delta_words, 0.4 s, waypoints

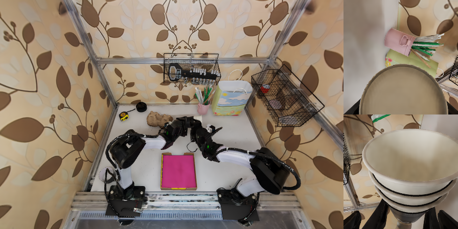R 118 714 521, -25 25 94, 11 97 -23, 91. L 85 744 567, 50 32 80, -10 -90 43, 69. Camera 899, -1 76 65, 100 1 0

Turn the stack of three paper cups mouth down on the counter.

R right 47 up 8 near 45 tipnear 2 ccw 10 close 60 L up 1 tipaway 0 close 3
